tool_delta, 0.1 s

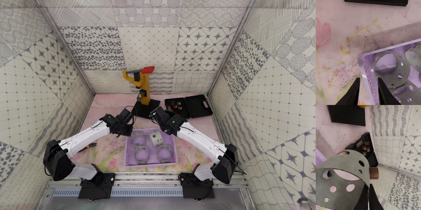R 80 635 434, 19 59 78, 18 -80 57, 2. L -200 753 377, 7 95 30, 98 -1 -19, 32. Camera 895, 0 78 63, 100 -1 0

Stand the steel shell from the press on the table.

R464487503512497491498 L503530500501502498499
